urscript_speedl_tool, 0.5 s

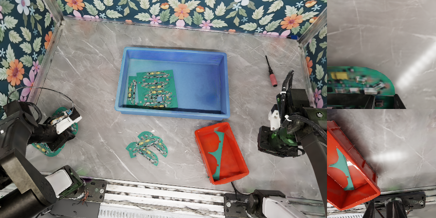R 326 670 149, -1 100 -1, 96 0 -26, 18. L -331 787 223, 32 92 24, 64 -2 -77, 21. Camera 824, 2 92 38, 100 -2 0

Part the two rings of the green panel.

speedl(in_tool([0.000, 0.000, 0.000, 0.00, 0.00, 0.00]), a=5) # right
rq_move(206) # right
speedl(in_tool([0.020, -0.002, -0.006, 0.01, 0.06, -0.01]), a=5) # left
rq_move(215) # left
